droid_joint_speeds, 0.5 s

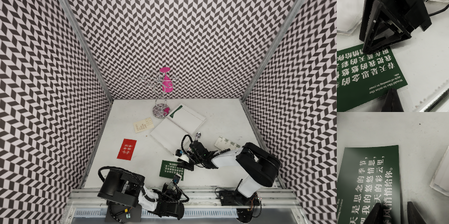R joints 47 96 31 16 -29 -21, 182 9 15, 4 75 -66, 98 -15 -12, 32. L joints -103 97 22 17 -57 -56, 77 20 13, 74 -47 -48, -52 -86 4, 0. Camera -108 61 881, 63 1 -78, 0 -100 -1

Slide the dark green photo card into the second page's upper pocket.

[0.15, -0.09, -0.11, 0.08, 0.12, 0.14, 0.66, -0.01, 0.01, 0.01, -0.03, -0.01, -0.02, 1.00]
